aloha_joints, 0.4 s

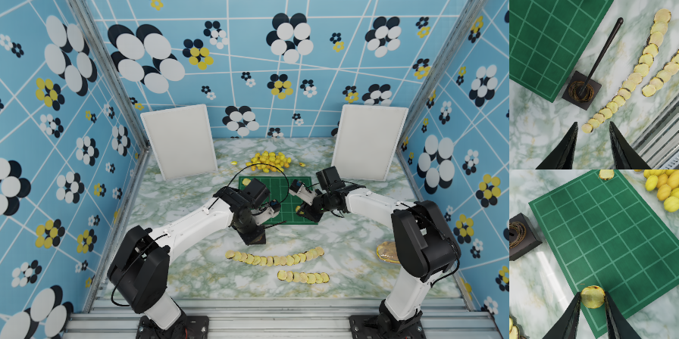R joints 21 104 63 -21 -21 -32, 364 -98 48, 27 49 -83, 85 -53 -4, 32. L joints -41 93 69 -52 4 16, 250 75 101, 13 -20 -97, -84 -54 0, 42. Camera -114 62 882, 62 1 -78, 0 -100 -1
[-0.708, 1.617, 1.213, -0.915, 0.065, 0.278, 0.45, 0.374, 1.816, 1.099, -0.373, -0.371, -0.551, 0.34]

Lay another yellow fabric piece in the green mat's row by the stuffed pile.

[-1.034, 1.761, 1.240, -0.931, 0.040, 0.382, 0.44, 0.539, 2.188, 1.494, 0.000, -0.197, -0.160, 0.23]
